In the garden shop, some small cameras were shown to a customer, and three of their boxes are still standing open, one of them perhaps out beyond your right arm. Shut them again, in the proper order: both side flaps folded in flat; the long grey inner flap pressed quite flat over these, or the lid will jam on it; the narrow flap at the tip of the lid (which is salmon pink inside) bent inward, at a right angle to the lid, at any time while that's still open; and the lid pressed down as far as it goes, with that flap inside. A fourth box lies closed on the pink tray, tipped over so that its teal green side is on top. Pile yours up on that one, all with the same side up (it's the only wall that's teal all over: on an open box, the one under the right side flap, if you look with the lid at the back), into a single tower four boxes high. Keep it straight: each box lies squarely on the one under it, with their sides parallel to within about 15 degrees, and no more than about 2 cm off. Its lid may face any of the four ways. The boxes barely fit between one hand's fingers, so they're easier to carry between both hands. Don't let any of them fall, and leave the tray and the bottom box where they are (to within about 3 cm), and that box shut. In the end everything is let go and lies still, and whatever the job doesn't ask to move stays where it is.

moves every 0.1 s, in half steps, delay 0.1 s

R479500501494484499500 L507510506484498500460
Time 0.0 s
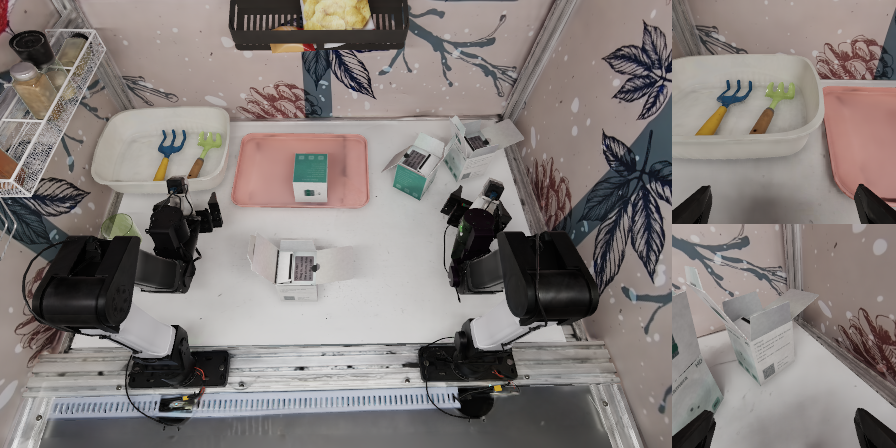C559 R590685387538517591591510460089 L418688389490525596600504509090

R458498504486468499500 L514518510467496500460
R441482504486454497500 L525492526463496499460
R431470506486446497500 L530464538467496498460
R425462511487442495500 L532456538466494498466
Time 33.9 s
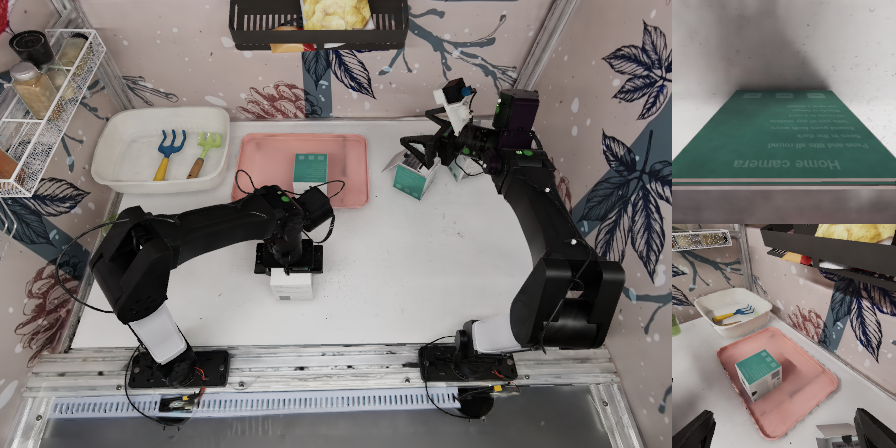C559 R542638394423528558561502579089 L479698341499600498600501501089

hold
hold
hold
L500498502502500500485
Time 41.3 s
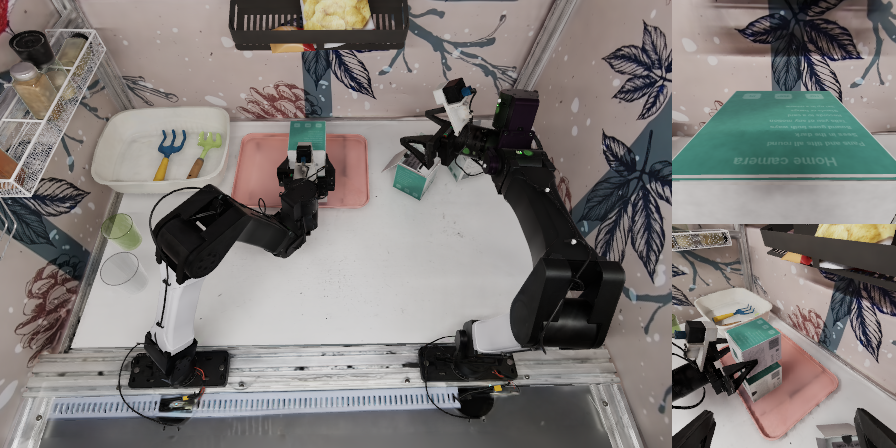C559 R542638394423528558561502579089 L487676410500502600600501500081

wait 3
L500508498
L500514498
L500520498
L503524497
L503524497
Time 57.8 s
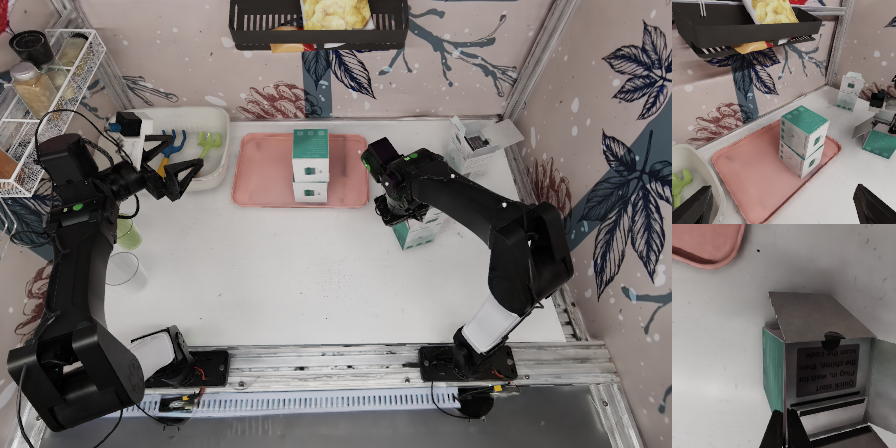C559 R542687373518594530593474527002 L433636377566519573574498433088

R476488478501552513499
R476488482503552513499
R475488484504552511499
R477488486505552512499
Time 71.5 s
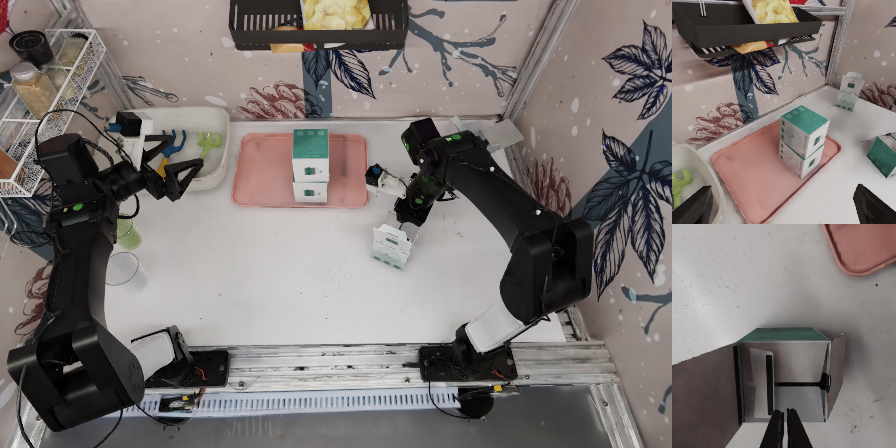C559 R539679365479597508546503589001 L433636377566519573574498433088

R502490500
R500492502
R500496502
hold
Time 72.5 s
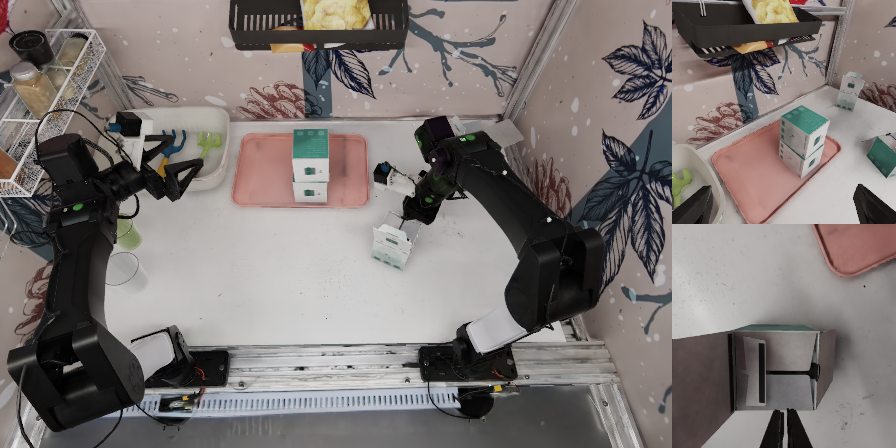C559 R544677366474596513544500590001 L433636377566519573574498433088

R540502522518482537500
R536508523522482538500
R537512525526484539500
R541514526524490537500
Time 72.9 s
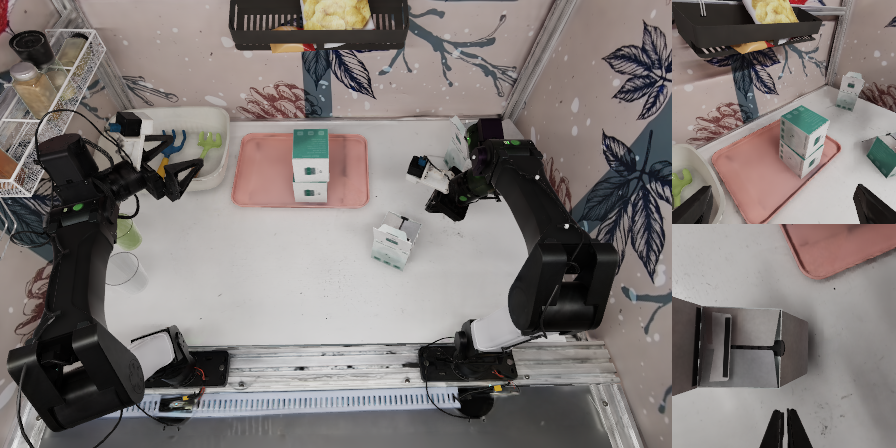C559 R556677370458588521542499591001 L433636377566519573574498433088

R532534528528492540500
R516556528529492544500
R504560519522492538500
R498566518524494539500
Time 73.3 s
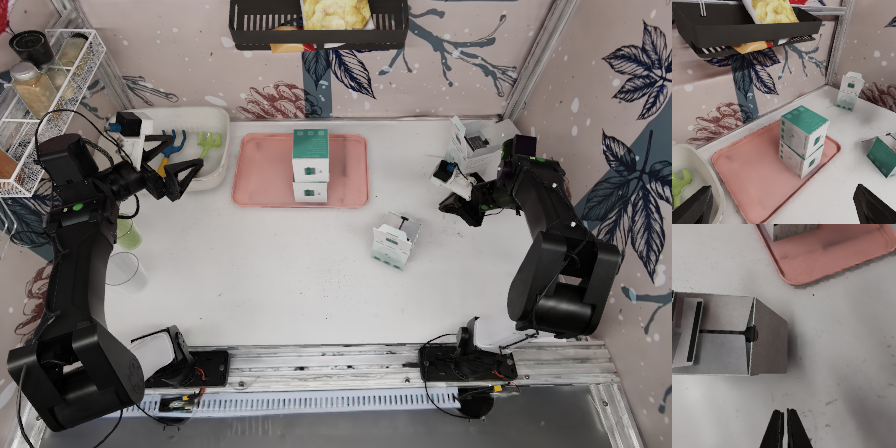C559 R564682373445578531543495590001 L433636377566519573574498433088

R488566518528494540500
R487570511525494541500
R486576509521496540500
R484572508524496539500
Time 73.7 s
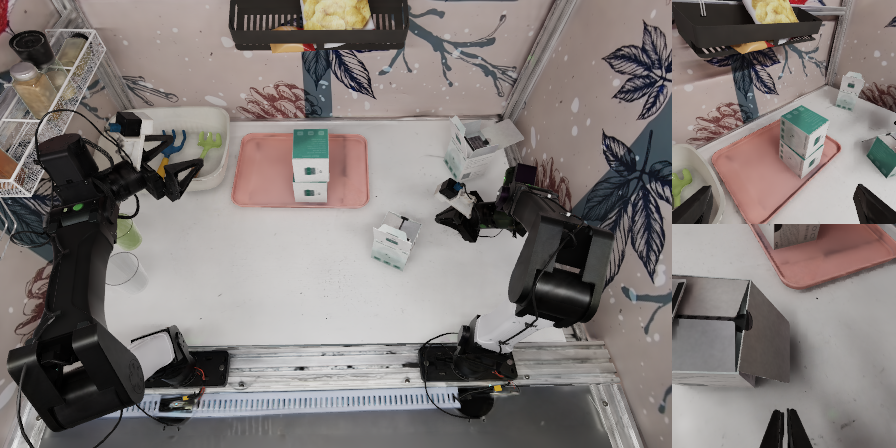C559 R563694374433565536543495590001 L433636377566519573574498433088

R483572502522498538500
R477572503513500532500
R472568506506504526500
R458546504499502520500
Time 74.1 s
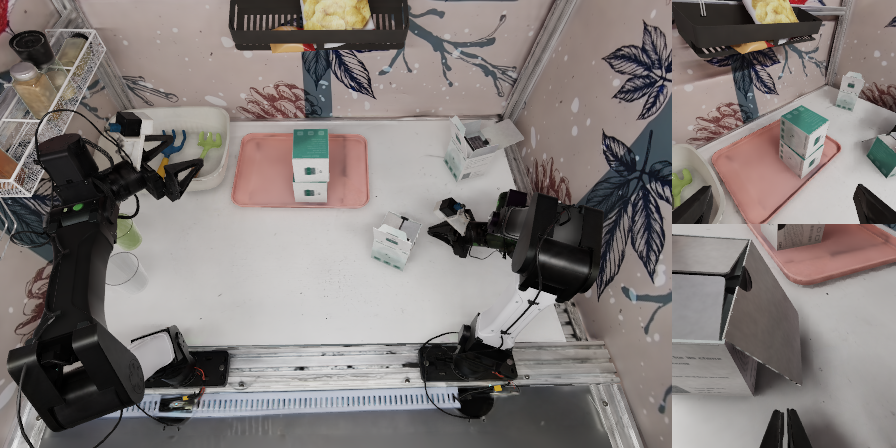C559 R561707373425554539544496590001 L433636377566519573574498433088

R445528499492502517500
R460498505490498516500
R484482508488498514500
R506468520489500512500
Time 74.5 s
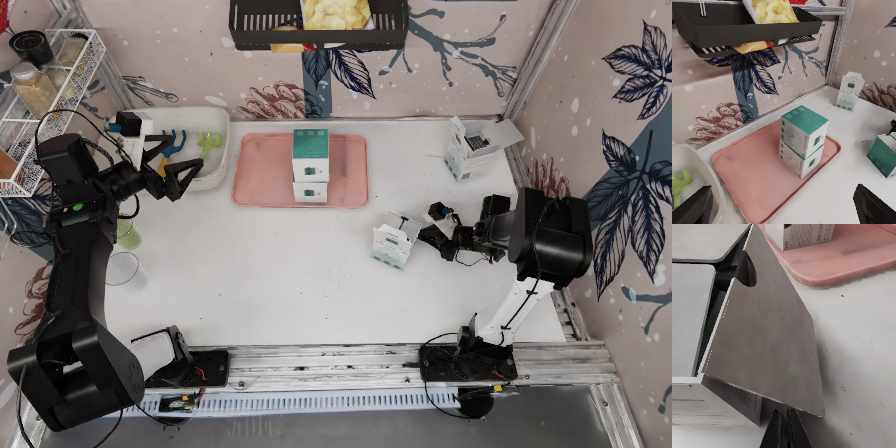C559 R555711375423551537543499590001 L433636377566519573574498433088

R511460523489500512500
R509454514488500514500
R506452508487502513500
R500436502488502514500
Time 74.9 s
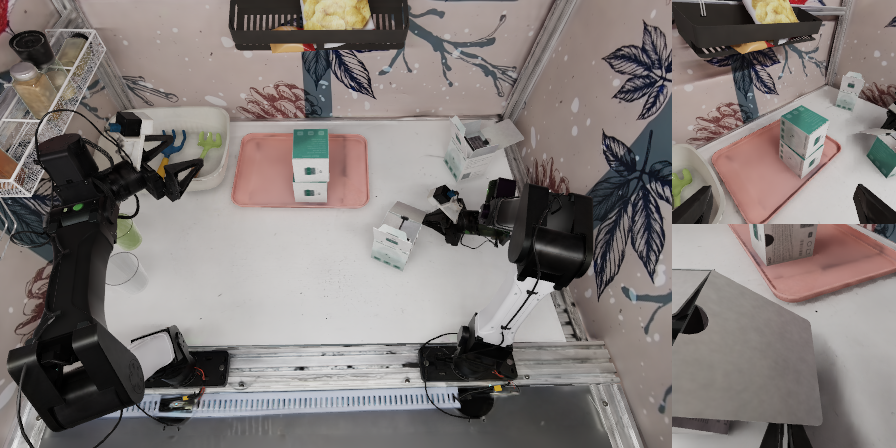C559 R557704381423551537544500590001 L433636377566519573574498433089

R496420499491502512500
R481414483495502511500
R469418466495504511500
R452440441491504510500
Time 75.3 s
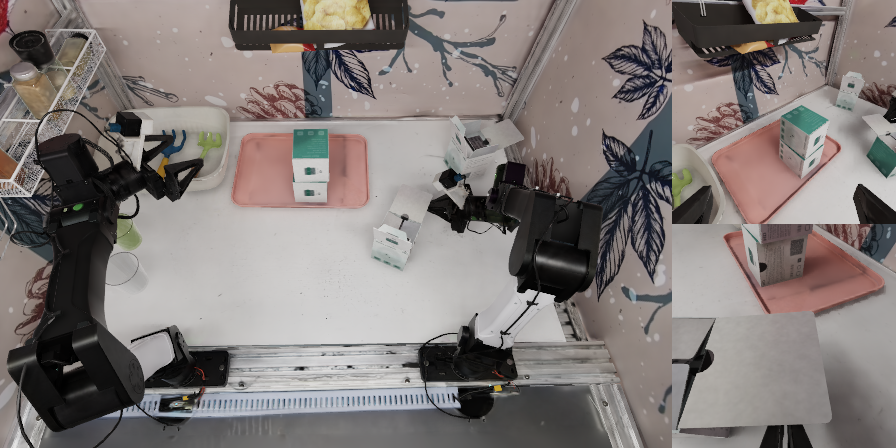C559 R558692383423550539545498589001 L433636377566519573574498433089

R440462424487502509500
R455492438485502511500
R460498445486504509500
R457498447490506506500
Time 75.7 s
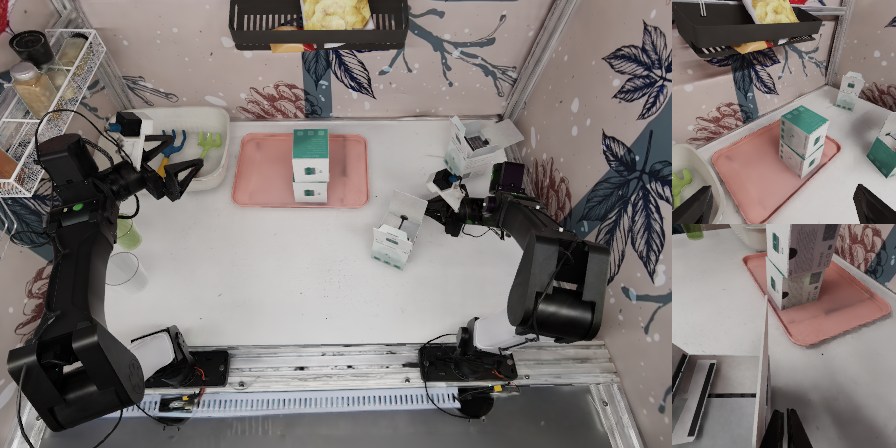C559 R550682375422549540544498590001 L433636377566519573574498433089

R460496453493504504500
R464508461497502503500
R476530472495502505500
R475546467493500504500
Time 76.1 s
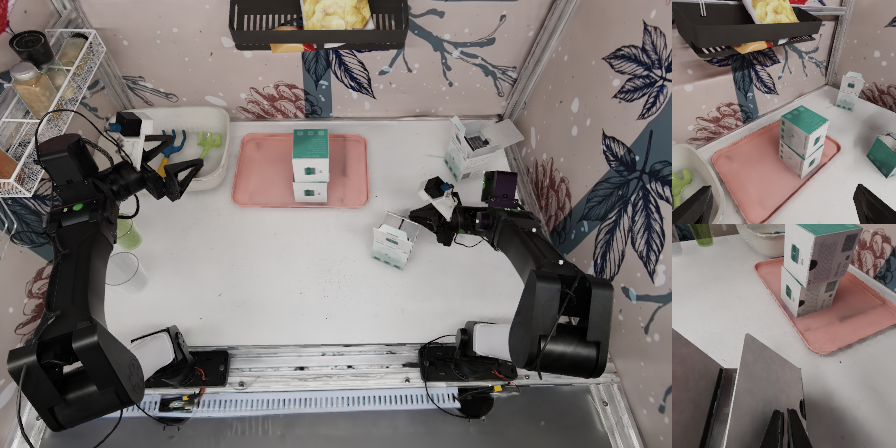C559 R544681367422548540544498590001 L433636377566519573574498433089

R478540472
R487520487
R493520494
R497524497
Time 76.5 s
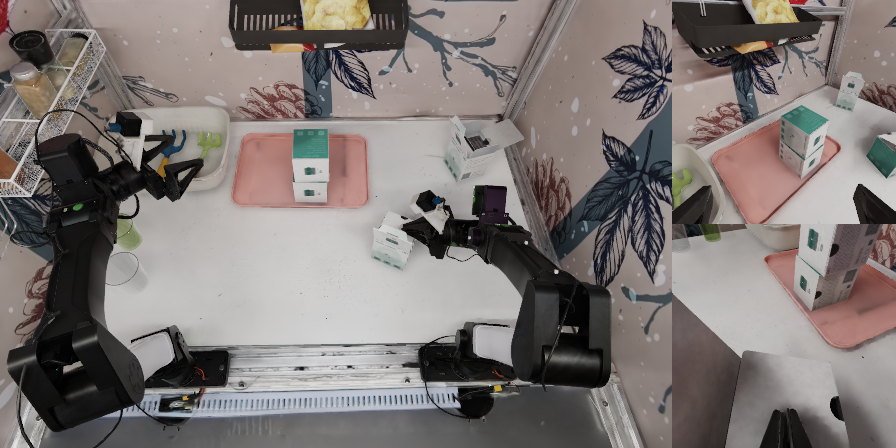C559 R541685363421548538544500590001 L433636377566519573574498433089

R496530493
R496530491
R496530493
R496532493493500502500
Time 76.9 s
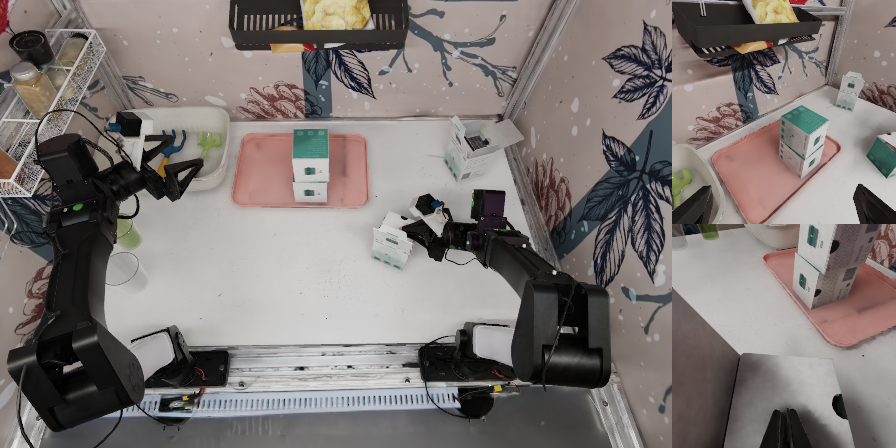C559 R541687363421548539544499590001 L433636377566519573574498433089

R496532493493500502500
R498526493493500502500
R498522493
R498518493
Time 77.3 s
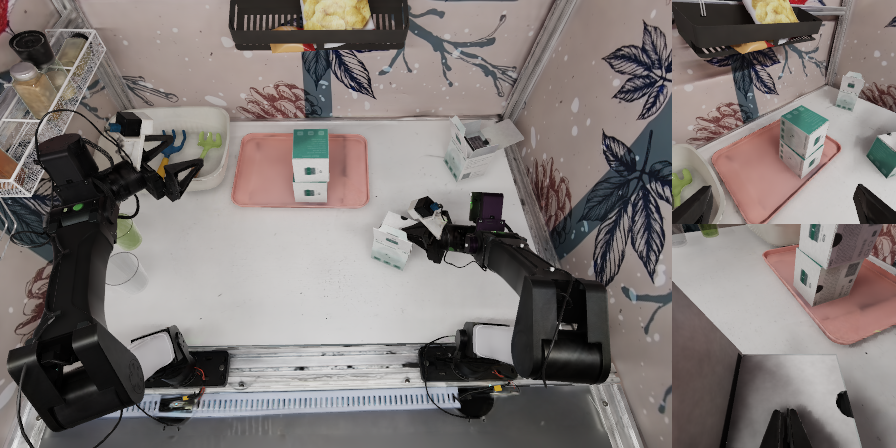C559 R541689362421548539544499590001 L433636377566519573574498433089

R498520493
R498520493
R498520493495500503500
R498516493493500502500
R498516491492500500500
